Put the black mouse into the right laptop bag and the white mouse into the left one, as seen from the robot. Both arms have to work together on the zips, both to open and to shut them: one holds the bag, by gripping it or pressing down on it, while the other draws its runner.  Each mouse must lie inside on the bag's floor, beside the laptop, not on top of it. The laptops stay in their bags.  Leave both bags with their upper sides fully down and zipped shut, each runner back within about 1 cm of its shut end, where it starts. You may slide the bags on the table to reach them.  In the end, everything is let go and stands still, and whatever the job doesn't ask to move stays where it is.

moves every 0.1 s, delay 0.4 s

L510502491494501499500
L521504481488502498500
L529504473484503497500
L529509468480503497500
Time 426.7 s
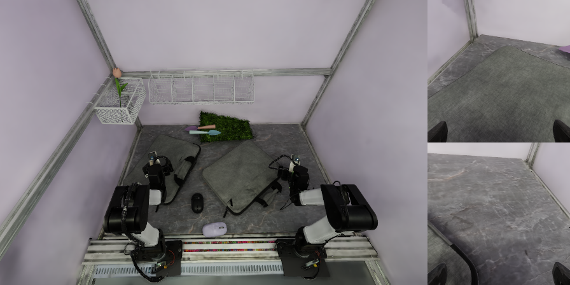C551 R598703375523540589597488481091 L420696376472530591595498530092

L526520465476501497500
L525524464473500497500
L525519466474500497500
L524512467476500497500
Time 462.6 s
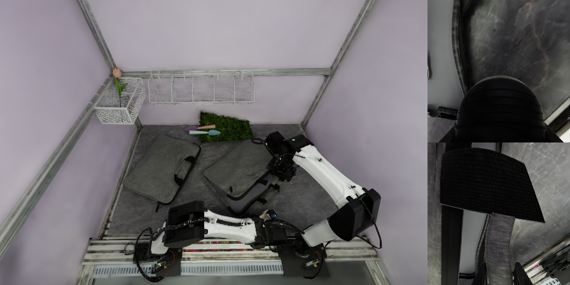C551 R565676342509599506577497437022 L534709304507587549556537426061

R498496505503501501500
R498497505503501501500
R498498505503501501500
R498498504503501501500
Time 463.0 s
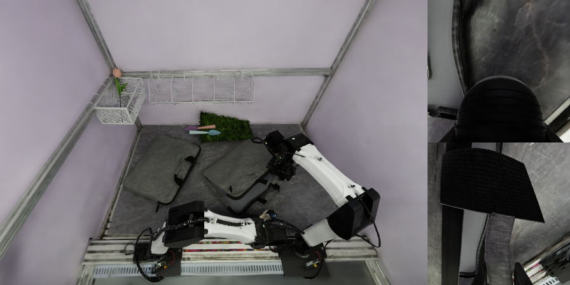C551 R565675343509599506577497437022 L534709304507587549556537426061

R499498504
R499499504
R499499503
R499499503
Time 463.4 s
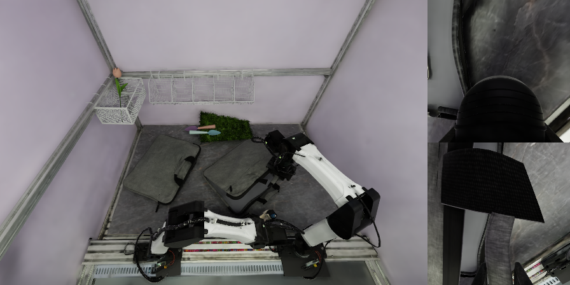C551 R565674343508599507577498436022 L534709304507587549556537426061

R500499502
R500499502
hold
hold
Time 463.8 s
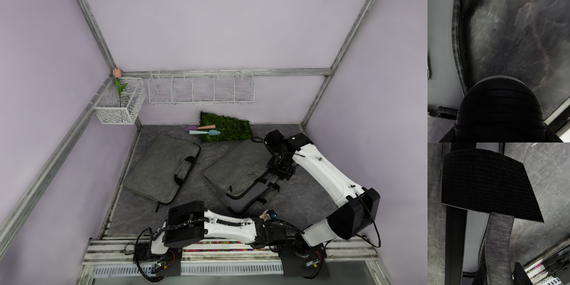C551 R564674343508599507577498436022 L534709304507587549556537426061

hold
hold
hold
hold
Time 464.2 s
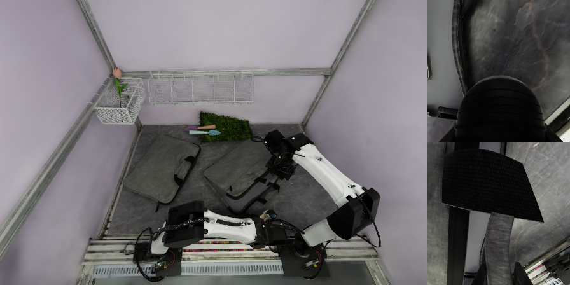C551 R564674344508599508577499436022 L534709304507587549556537426061

L497500514
L495501529
L493501541
L495496546
L501492531500501497500
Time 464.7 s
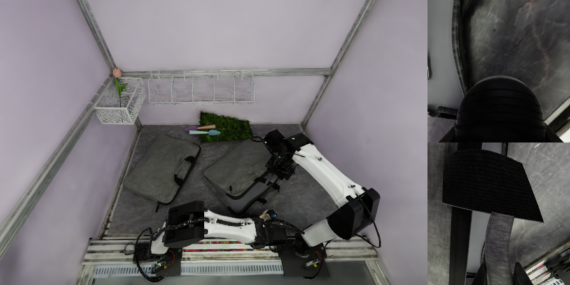C551 R564674344508599509577500436022 L534709304507587549555537426061

L505489524500503496500
L506488520500503495500
L505488523500502495500
L503488523500501495500
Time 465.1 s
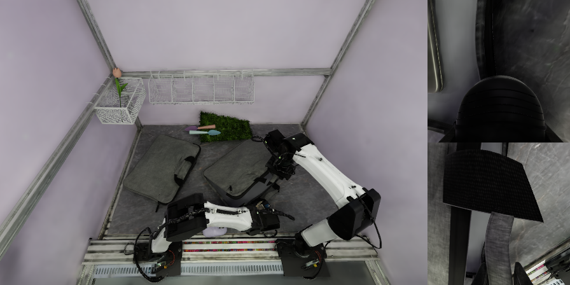C551 R564674344507599509577500436022 L529713316502588548556539427061

L504490519501501495500
L505492513501502495500
L505494510501502495500
R501501498 L504495510501501495500
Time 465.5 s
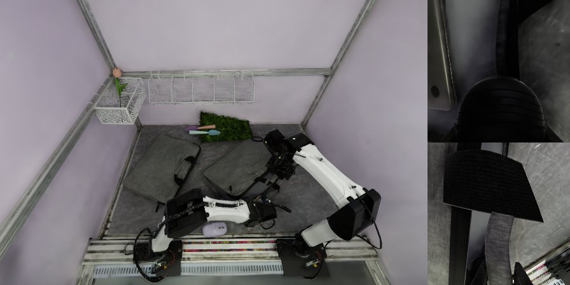C551 R564674344507599509577500436022 L528713322502588547555539426061

R501501498 L504497510500501495500
R501501498 L503499511500500496500
R501501498 L502500510500500497500
R501501498 L501500507
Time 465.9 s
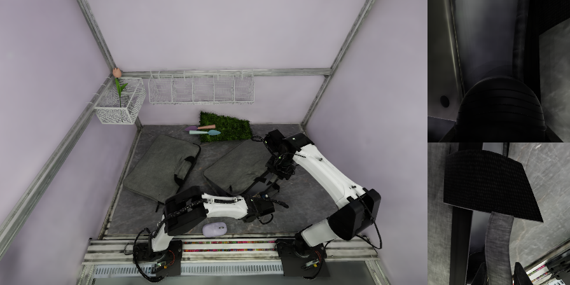C551 R564674344507599510577501436022 L528713325503588548554539425061

R501501498 L501500505
R501501498 L502499504
R501501498 L504497503
R501501498 L504497504
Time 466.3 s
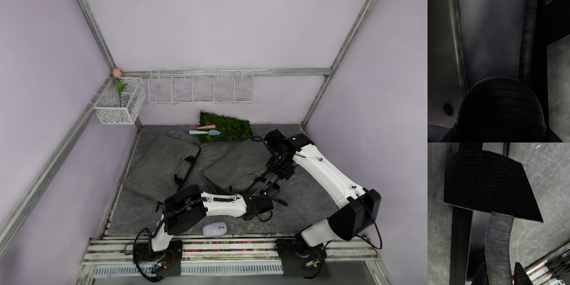C551 R564674344507599510577501436022 L529713327505588548554538425061

R501501498 L504497504
R501501498 L503497503
R501501498 L503497502
R501501498 L502497501
R501501498 L502497500
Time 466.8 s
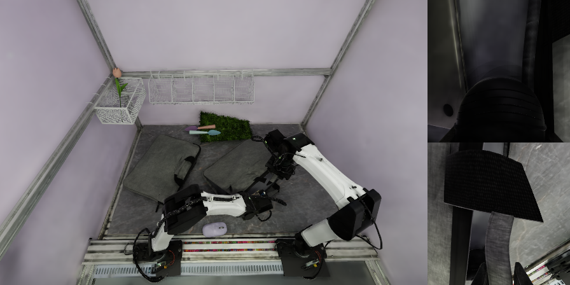C551 R564674344507599510577501436022 L528714328505588548554538425061

R501501498 L501498500
R501501498 L501498500
R501501498 L501498500
R501501498 L501498500
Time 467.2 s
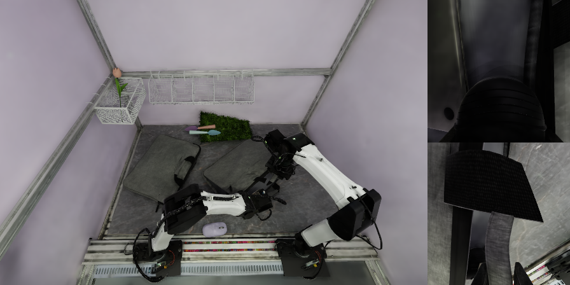C551 R564674344507599510577501436022 L529714328506588548555537425061

R501501498 L500498500
R501501498 L501498500
R501501498 L501498500
R501501498 L500498500
L500498501
L500498501
L501498500
L500498500
L500498500
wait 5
L500500500500500500514
L500500500500500500512
L500500500500500500508
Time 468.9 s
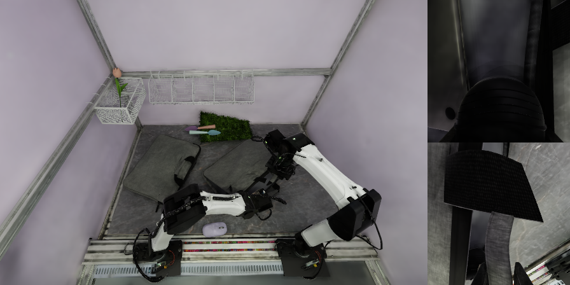C551 R564674344507599510577501436022 L529713329507588548555537425061

L501503499
L501503499
L501503499
L500503499
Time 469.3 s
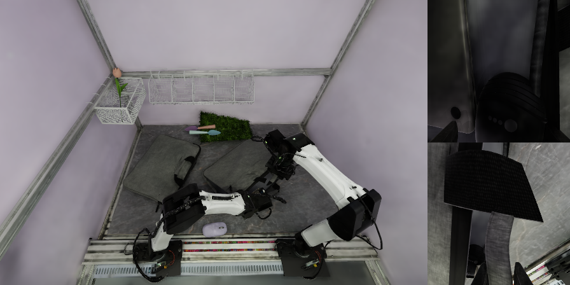C551 R564674344507599510577501436022 L528713329507587549555537426073

L500503499
L500503499
L500503499
L499503499
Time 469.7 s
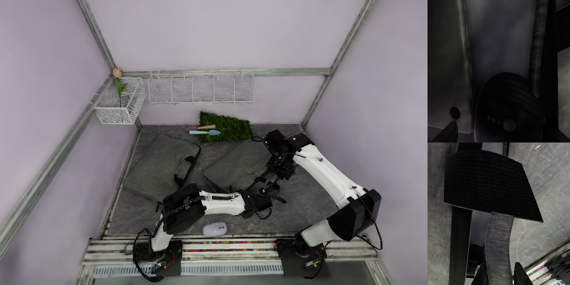C551 R564674344507599510577501436022 L529713329507587548555537425073

L499503499
L499503499
L499503499
L499503499
L499503499
L499502500
L499503499
L499502500
L499502499
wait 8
L502496488500500500518
L505490477500500500518
L508491464498500500510
L508492457
L508490461499497499500
L508488464500495498500
R502511497501500502500 L507487465500495498500
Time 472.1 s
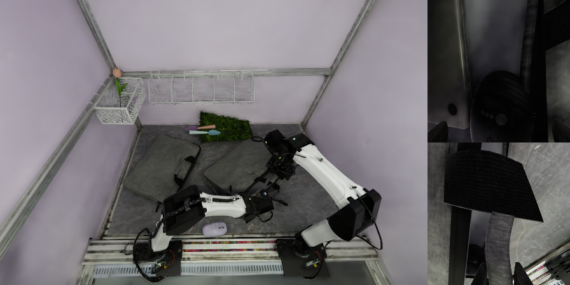C551 R564674344507599510577501436022 L530712325507587549554538425090

R505522494503500503500 L507487466501495498500
R507530492505500504500 L502475480502495498500
R504528495508500507500 L498463494502495498500
R500527500509500508500 L485462505499499498500
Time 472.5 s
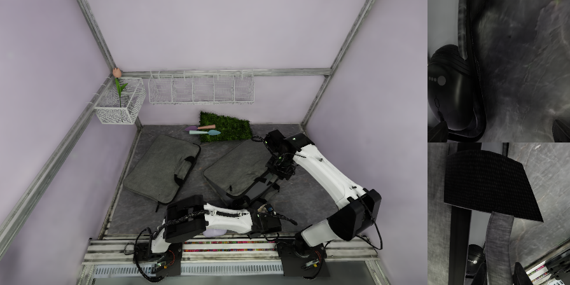C551 R564674344508599510577500436022 L533712310507588547551537422091

R499528501509500508500 L475464507495504497500
R498529502509500508500 L465470505491508496500
R498529503509500508500 L462478503489512496500
R497528504509500509500 L464485500487514496500
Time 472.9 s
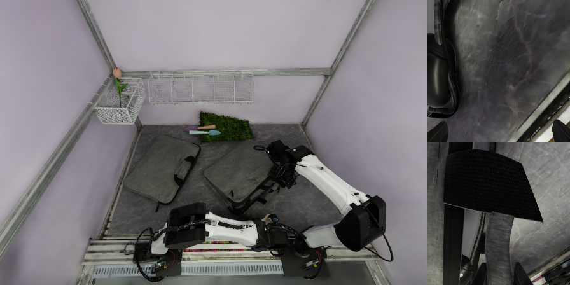C551 R568685339507599511577501436022 L534709301507589546551536422091

R496529504509499508500 L468489497487516495500
R496530505509499508500 L470489496486516494500
R495530506509500508500 L471488495486517494500
R495518507507499507500 L484488496490513494500
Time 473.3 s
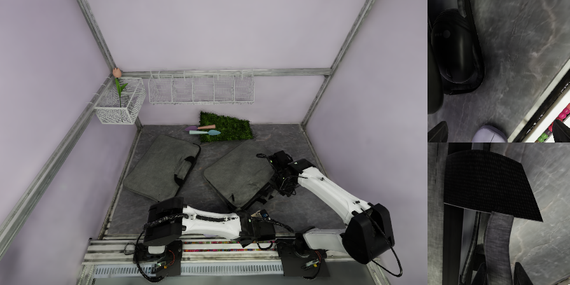C551 R570697337502599516577509436022 L522704302509592538547530417091

R494516507506499506500 L486489496491513494500
R494515507506499506500 L486491496491512495500
R494517506506500506500 L481492496491512495500
R494511506505500505500 L488490498494508495500
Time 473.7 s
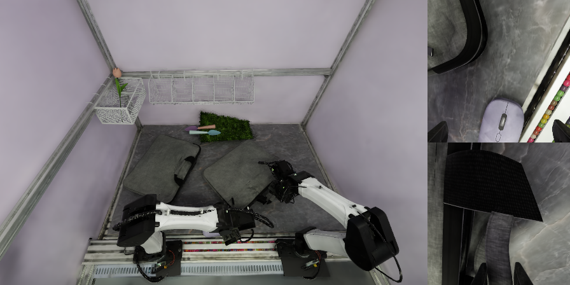C551 R570708336497597522576516437022 L509703301514596523536517408091

R495507506503499504500 L490492497495508496500
R495503506502499503500 L491494497495507496500
R496502504501499503500 L489495498496506497500
R496502503 L490493499496505496500
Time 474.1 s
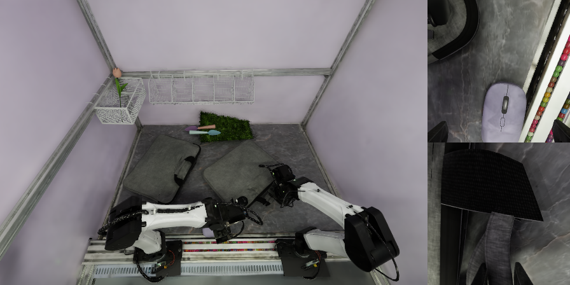C551 R570713337494596526575521438022 L503703300518597514528508404091

R497503503 L492492499497505496500
R497503502 L492494499496505496500
R499502501 L491494498496505497500
L493494498497504497500
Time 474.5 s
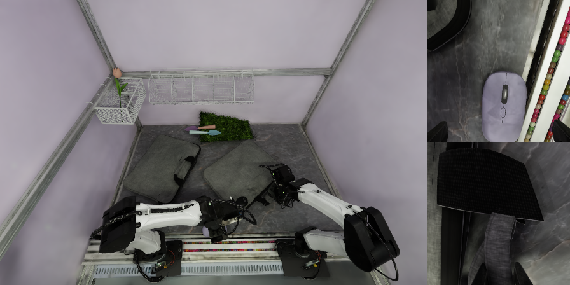C551 R569714337493596527575523438022 L500704300519598508522504403091

L496493498498503497500
L498492499499502496500
L499492500499502496500
L499491501499501496500
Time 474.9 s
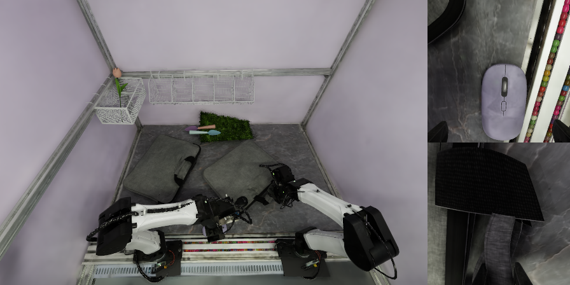C551 R569714338491596528575525438021 L497705299520598505519501402091

L500491501499501496500
L500493500
L500496499
hold
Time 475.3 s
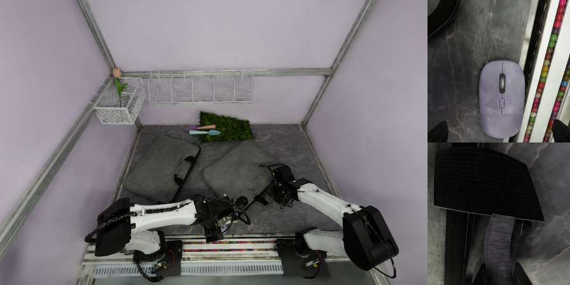C551 R569714338491596528575525439021 L497705299520598503517500401091

hold
hold
hold
R499500500500500500522 L500510500501497500500
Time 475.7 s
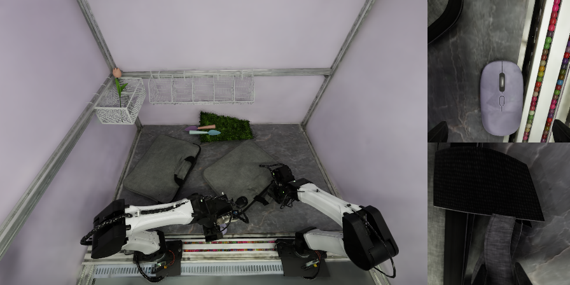C551 R569715338491596528575525439021 L497703299523597502516498401091

R499500501500500501522 L500520499501496500500
R499488501501500501514 L500526499501495500500
R499478502 L503525501501495500500
R498471502 L507521503502496499500
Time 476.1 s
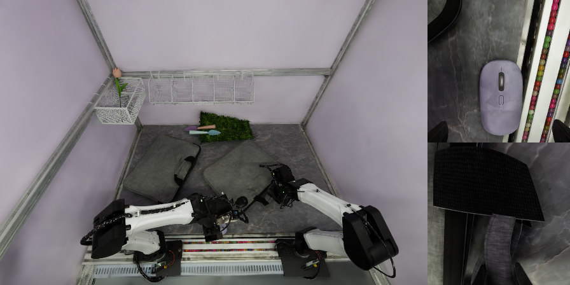C551 R569715338491596527575525439025 L496703299523597502516498401091

R497472504 L508514503502497498500
R499475500 L507512503502497498500
R501480496 L507511503502498498500
R501480496 L505513502
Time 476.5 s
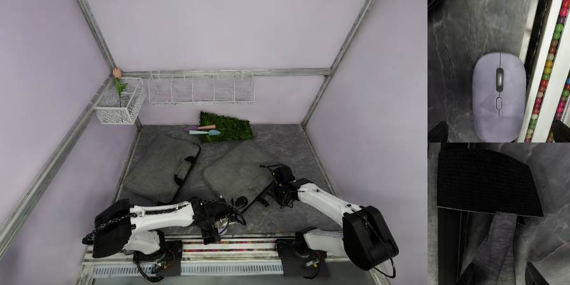C551 R569714337491596526575524438042 L494710298521598501519497402091

R500480498 L504512502
R500480498 L504511502
R500481498 L504510503
R499481499 L503511502
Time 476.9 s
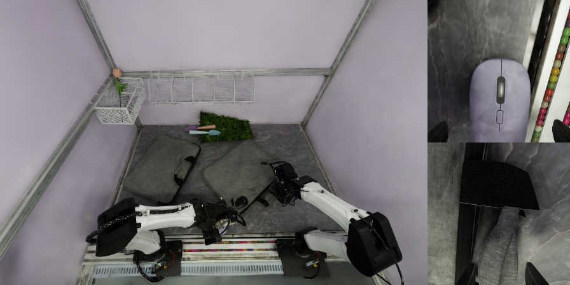C551 R570708337491596527574524438042 L495713298522597501519497402091

R499482499 L503510502
R498485500 L503507502
R498487501 L503505502
R497489502 L502504502
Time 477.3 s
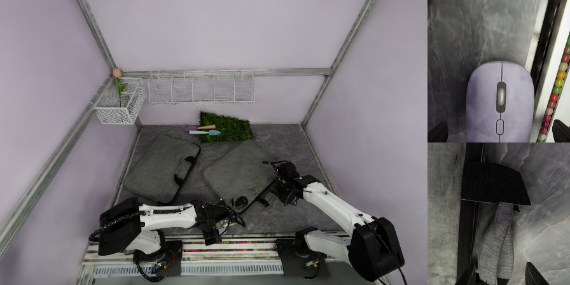C551 R571705336492596527574524437042 L495716298523597502519497402091

R497489503502498501500 L502504502
R496489503503498501500 L501504502
R496489503503498501500 L501504501
R497490502503498501500 L501502501
